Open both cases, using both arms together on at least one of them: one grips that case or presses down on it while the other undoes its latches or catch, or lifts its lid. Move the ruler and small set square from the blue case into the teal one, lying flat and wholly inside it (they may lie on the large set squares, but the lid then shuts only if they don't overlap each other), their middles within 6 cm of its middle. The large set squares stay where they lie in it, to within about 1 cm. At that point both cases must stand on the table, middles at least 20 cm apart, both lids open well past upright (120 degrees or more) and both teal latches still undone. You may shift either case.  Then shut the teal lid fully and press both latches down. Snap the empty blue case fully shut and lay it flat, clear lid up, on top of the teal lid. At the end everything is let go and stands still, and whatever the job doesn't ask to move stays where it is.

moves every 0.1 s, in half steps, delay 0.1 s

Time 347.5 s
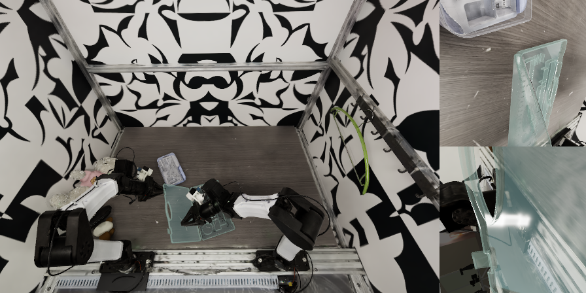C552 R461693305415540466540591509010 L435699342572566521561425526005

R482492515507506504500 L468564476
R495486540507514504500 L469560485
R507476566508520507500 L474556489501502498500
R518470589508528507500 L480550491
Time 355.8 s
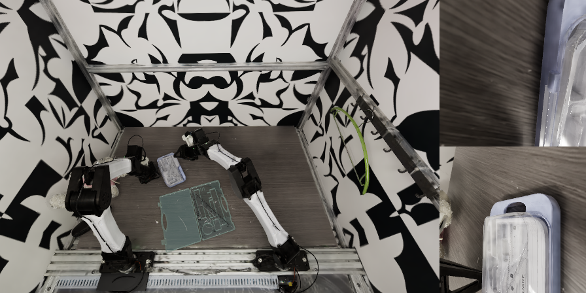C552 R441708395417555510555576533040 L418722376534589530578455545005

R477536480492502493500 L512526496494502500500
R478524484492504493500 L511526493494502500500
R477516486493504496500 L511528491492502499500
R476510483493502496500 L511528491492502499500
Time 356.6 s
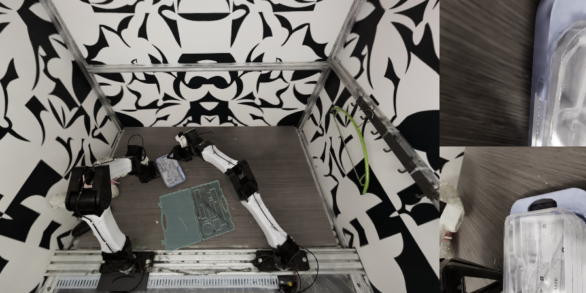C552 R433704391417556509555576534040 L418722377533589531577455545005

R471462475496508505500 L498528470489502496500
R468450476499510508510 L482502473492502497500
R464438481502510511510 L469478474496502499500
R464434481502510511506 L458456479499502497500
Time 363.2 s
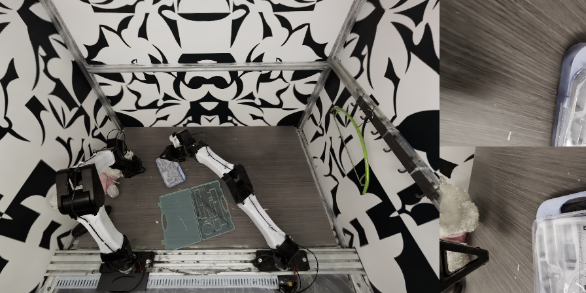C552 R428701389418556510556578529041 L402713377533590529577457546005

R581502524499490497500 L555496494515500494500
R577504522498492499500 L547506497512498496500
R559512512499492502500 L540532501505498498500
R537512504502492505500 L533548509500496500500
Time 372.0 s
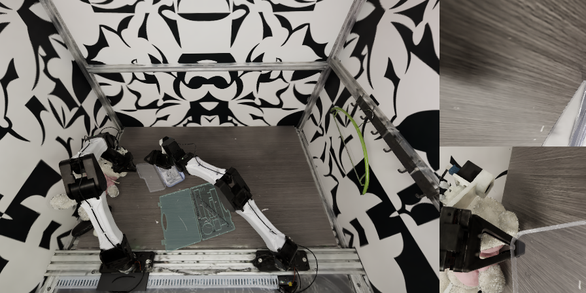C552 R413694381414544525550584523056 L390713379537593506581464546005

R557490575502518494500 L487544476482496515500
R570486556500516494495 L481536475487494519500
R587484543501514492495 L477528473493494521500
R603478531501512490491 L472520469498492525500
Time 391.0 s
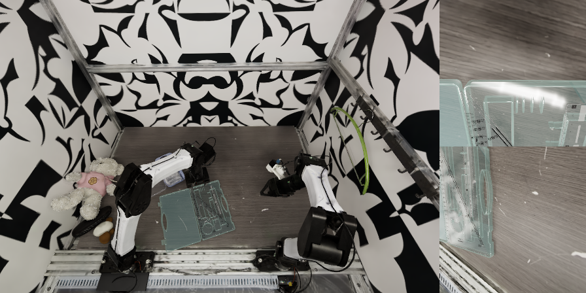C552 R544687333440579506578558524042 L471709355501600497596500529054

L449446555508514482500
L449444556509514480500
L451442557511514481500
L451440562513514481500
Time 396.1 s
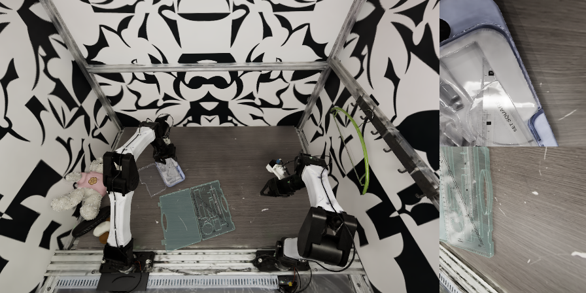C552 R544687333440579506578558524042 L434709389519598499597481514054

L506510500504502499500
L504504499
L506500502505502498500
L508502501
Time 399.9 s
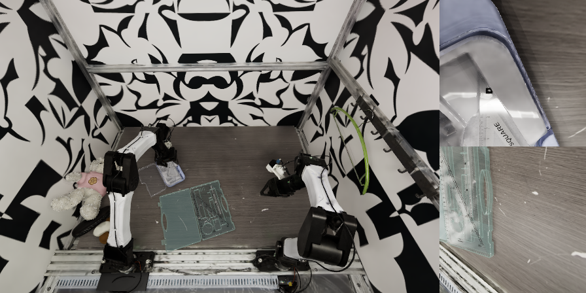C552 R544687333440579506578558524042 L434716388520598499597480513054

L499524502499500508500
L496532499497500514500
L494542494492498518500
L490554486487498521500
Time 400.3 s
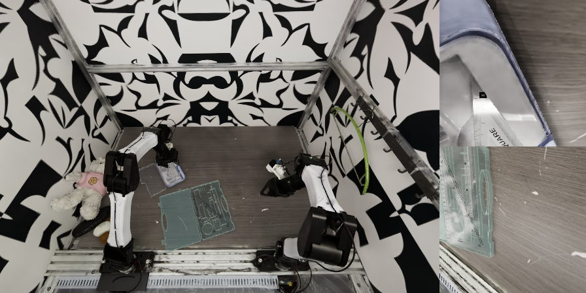C552 R544687333440579506578558524042 L435717388517598500598483511054

L487552487488496517500
L486558485486496516500
L485562482482494515500
L484568480481494517500
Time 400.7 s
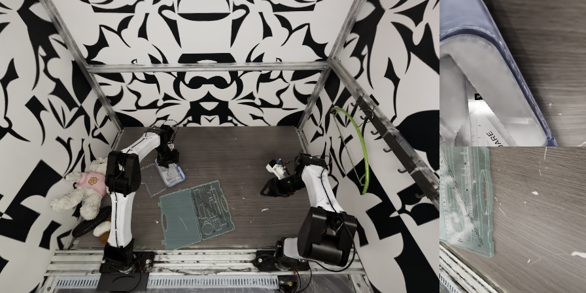C552 R544687333440579506578558524042 L436718388514599500599487510054

L483570477480494516500
L481574475478494516500
L482574473476494513500
L483574471476494513500
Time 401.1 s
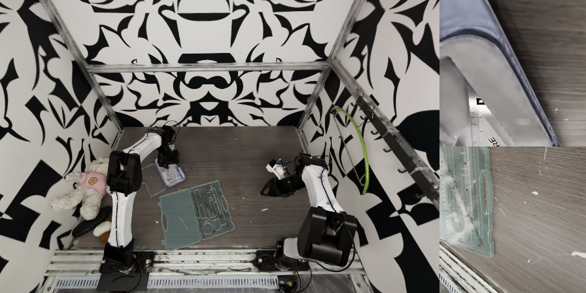C552 R544687333440579506578558524042 L435719388511599499599489510054

L483574471477494511500
L483576471477496511500
L483576471477494511495
L484574471478494509495
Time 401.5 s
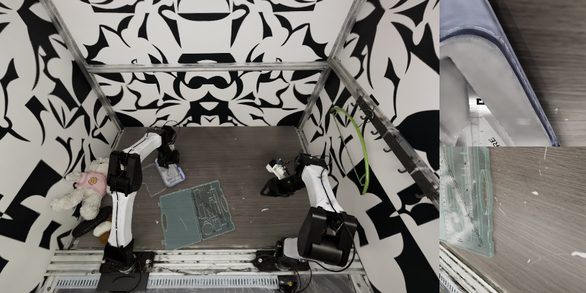C552 R544687333440579506578558524042 L435719388511599499599489510053

L484576471478494509495
L484576471478494509495
L484576471478494509495
L487576470478494509495
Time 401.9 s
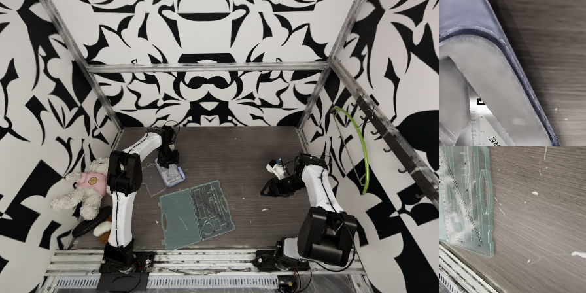C552 R544687333440579506578558524042 L435719388511599499599489510049

L487576470478496509495
L489576471478496509495
L489576471478496509495
L489576471478496509509
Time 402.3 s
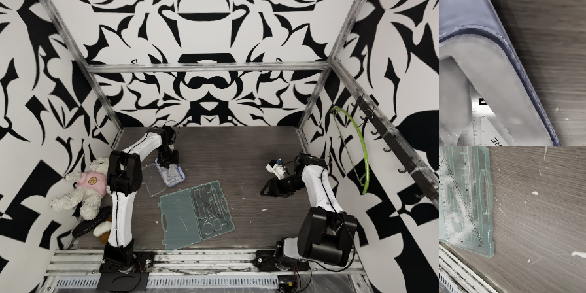C552 R544687333440579506578558524042 L435719388511599498599489510047

L488576473478496509500
L488576473478496509500
L488576473478496509500
L488576473478496509500
L488570468479496512500
L487564464481496512500
L489564464480492516500
L490564463480488523500
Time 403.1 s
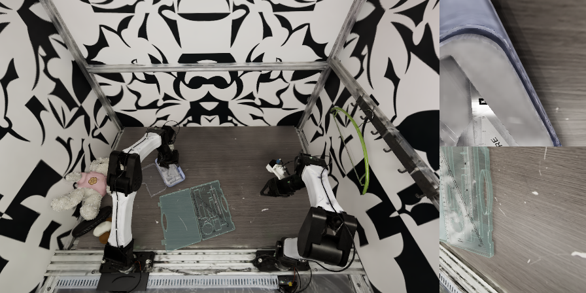C552 R544687333440579506578558524042 L435719388511599499599489511047

L492560463479484529500
L494560462480478533500
L494558462481474536500
L493558464481472538500
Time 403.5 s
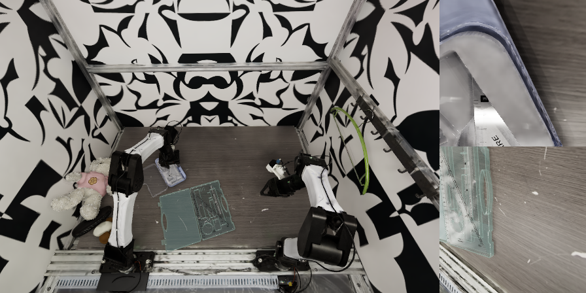C552 R544687333440579506578558524042 L436719387504600500599496515047

L493558466481470538500
L491558470481470538500
L491560471481470536500
L492560474484472535500
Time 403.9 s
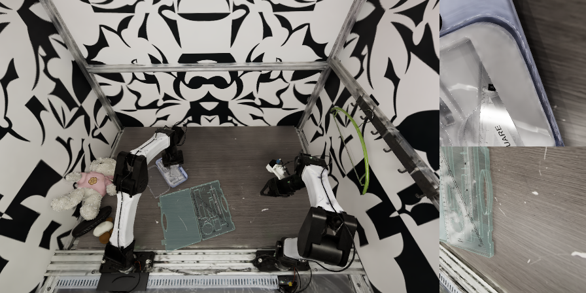C552 R544687333440579506578558524042 L438718386491600500596508526047

L494562475485474531500
L495562477486476527500
L493564478485482520500
L493566478484488516500
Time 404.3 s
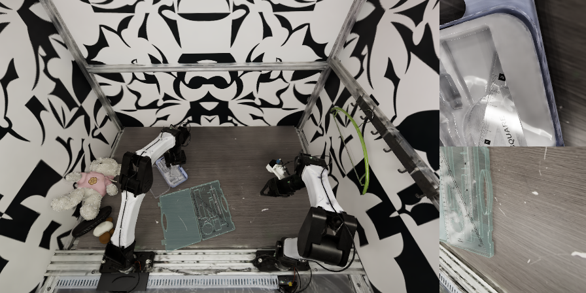C552 R544687333440579506578558524042 L438717386480598498591519536047

L492566480485492512500
L492566480486492510500
L492566480484494509500
L492566480484494509500
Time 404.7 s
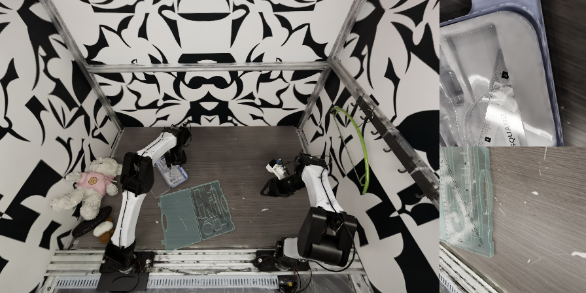C552 R544687333440579506578558524042 L438717386480598498591519537047

L492566480484494509500
L492566480484494509500
L492566480484494509500
L492566480484494509500
L491564482486496510506
L491560484486496510500
L488550485488496511500
L487540489490496511506
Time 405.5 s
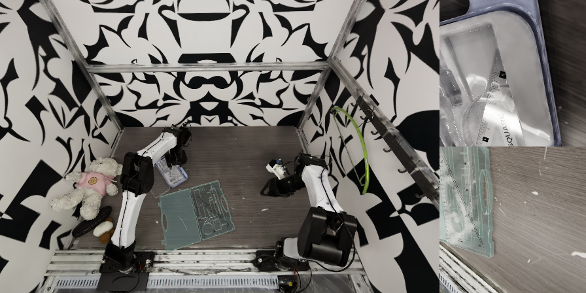C552 R544687333440579506578558524041 L438717386480598499591519537044

L486530491492496512500
L483520494495496513500
L482510498497496514506
L481502500499496515500
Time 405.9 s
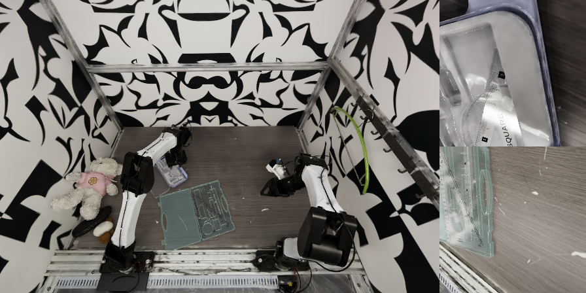C552 R544687333440579506578558524041 L438717386479598499591520537040

L481498500500496513500
L483494500501496511506
L483488500499494510500
L483482500499494510500
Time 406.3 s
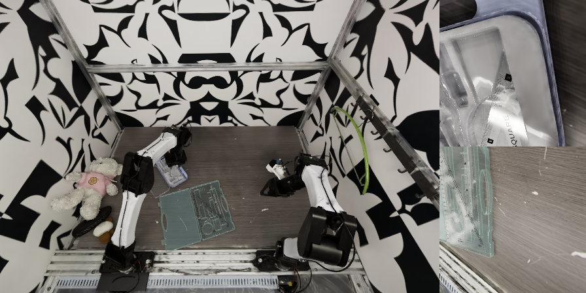C552 R544687333440579506578558524041 L438717386478597499590521537035

L482470502499496508506
L479470499499496510500
L480464497497496509500
L480458497497496509506
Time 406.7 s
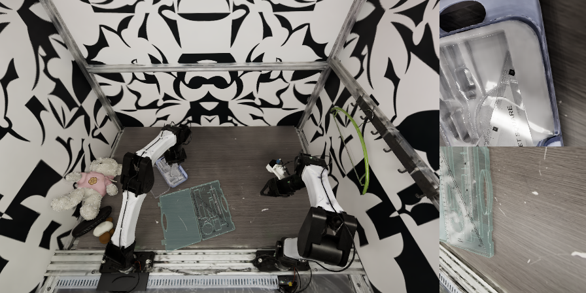C552 R544687333440579506578558524041 L438712387478597500590521537031

L480470497497496509500
L479490493494496511500
L479506488492496510506
L479506493494496511500
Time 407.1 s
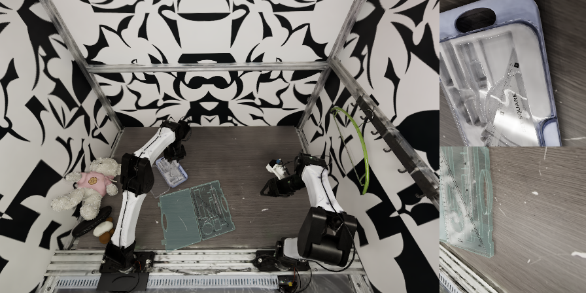C552 R544687333440579506578558524041 L438707387478597500590521537027

L480508495497496509500
L482508498497496509506
L482508498497496509500
L482508498497496509500
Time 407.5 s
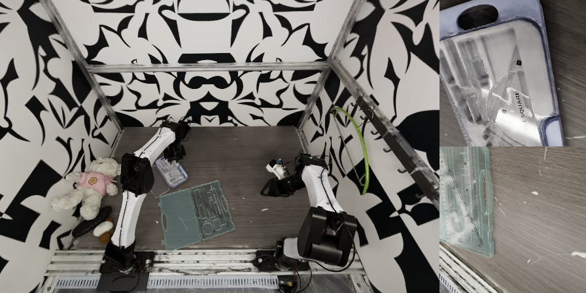C552 R544687333440579506578558524041 L438707387478597500590521537023

L482508498497496509500
L482508498497494509500
L484508499497496508500
L490508499498496506500
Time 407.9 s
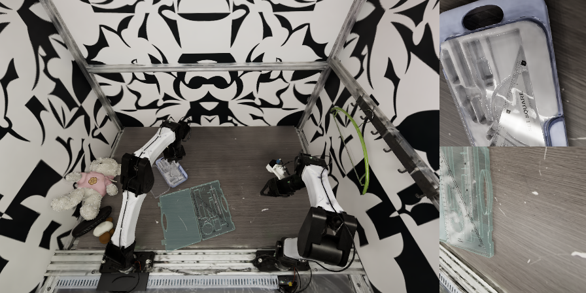C552 R544687333440579506578558524041 L437707386476597500590522537022

L492510499
L494510500
L494510500
L494510500
L494510500
L494510500
L494510500
L494510500
L494510498
L496510499
L496510499
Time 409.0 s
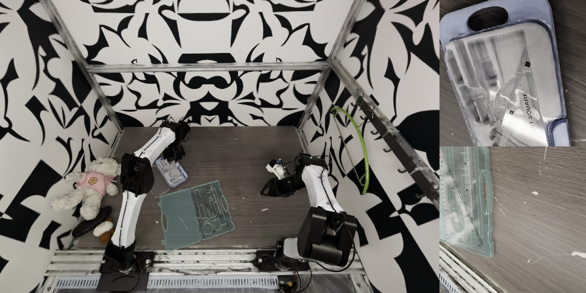C552 R544687333440579506578558524041 L436707386475597500590523538022

L496510499
L496510499
L497510501499504491532
L499510504499510478532
L502510505501514466518
L506494513505518455500
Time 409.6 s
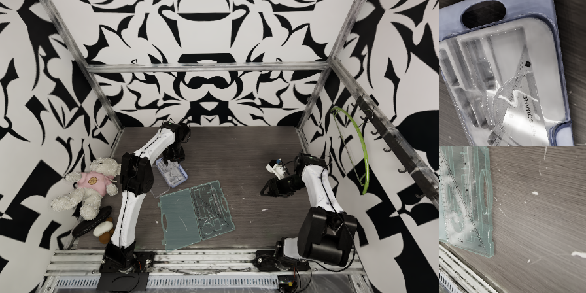C552 R544687333440579506578558524041 L436710385477597497591522536053

L514478522513520450500
L521472524516524448500
L526482522514524448500
L527490520512526447500
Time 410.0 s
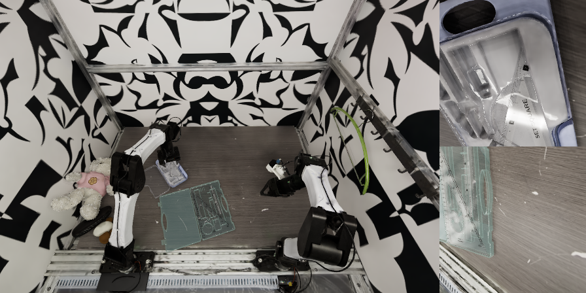C552 R544687333440579506578558524041 L434710386499600499595501530053

L526498517510522459500
L523498514510516470500
L523496514512512477500
L519496513511510481500
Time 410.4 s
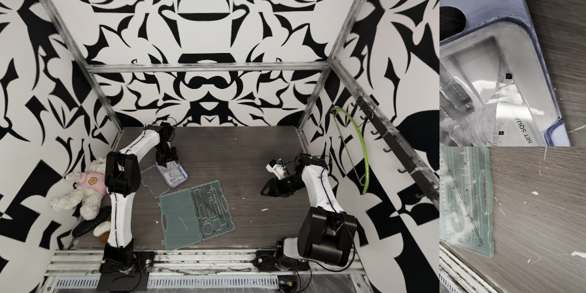C552 R544687333440579506578558524041 L435713386511599498596490525053

L514496513512508483500
L512490515512506485500
L508486513510506489500
L508480513510504491500
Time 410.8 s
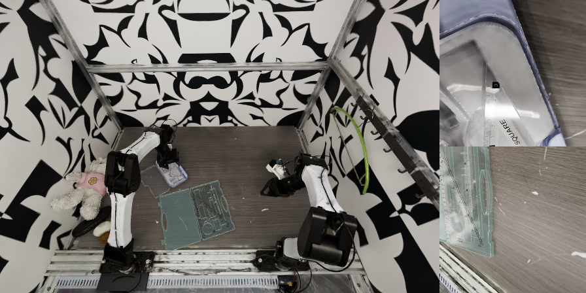C552 R544687333440579506578558524041 L436716386515599498596486523053

L507480511510504491500
L507478511510504491500
L507480511510504491500
L508480509510504491500
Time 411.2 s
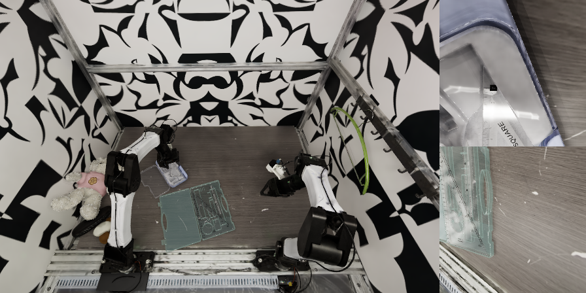C552 R544687333440579506578558524041 L437716387516599499596485522053

L506480508507504492500
L506478508507504492500
L506478508507504492500
L507478511509504492500
L507478511510502491500
L507478511510502491500
L506478508507502492500
L506478508507502492500
L506478508507502492500
L506478508509502492500
L505478510509502492500
L506478508507502492500
L506478508507502492500
L506478508507502492500
L505478510509502492500
L505478510509502492500
L505478510507502492500
L506478508507502492500
L506478508507502492500
L507478511509502492500
L507478511509502492500
L505478510509502492500
L506478508507502492500
L506478508507502492500
L506478508507502492500
L506478508509502492500
L505478510509502492500
L506478508507502492500
L506478508507502492500
L506478508507502492500
L505478510509502492500
L505478510509502492500
L506478508507502492500
L506478508507502492500
L506478508507502492500
L505478510509502492500
L507478511509502492500
L505478510509502492500
L506478508507502492500
L506478508507502492500
L506478508507502492500
L506478508507502492500
L505478510509502492500
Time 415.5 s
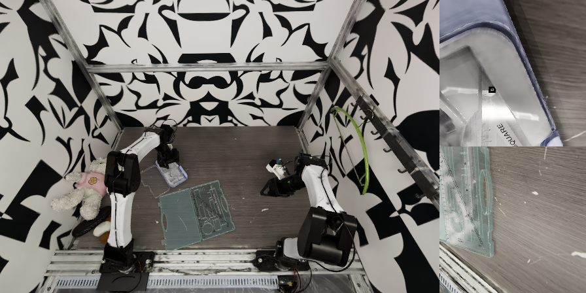C552 R544687333440579506578558524041 L437716387516599499596484522053

L506478508509502492500
L506480508506504494500
L504482506506504494500
L504486506506502494500
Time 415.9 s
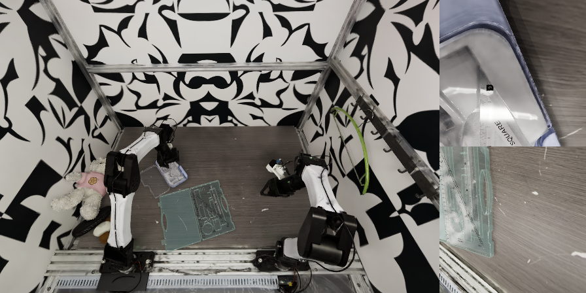C552 R544687333440579506578558524041 L437715387517599500596483521053

L504486506506502494500
L504486506506502494500
L502486505504502495500
L502484505504502495500
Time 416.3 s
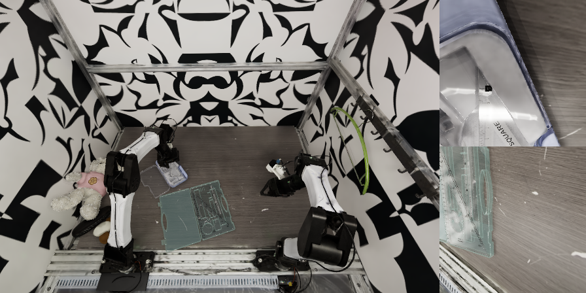C552 R544687333440579506578558524041 L437715387517598500596483521053

L502484505506502496500
L504484508506502494500
L504484508506502494500
L504490506506502494500
L504494508507504492500
L504498508506504494500
L504502508508504496500
L503510503504502501500
L503520499500502506500
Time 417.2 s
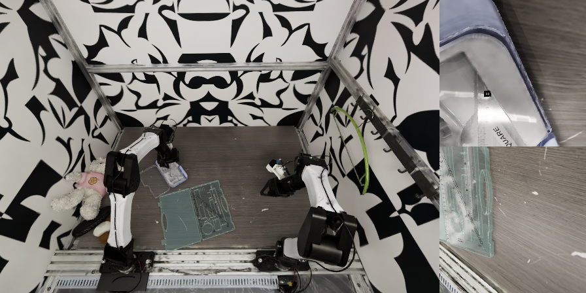C552 R544687333440579506578558524041 L437716388518598501596482521053

L500528494496502511500
L497538490491502514500
L499538489492502512500
L503544486488502511500
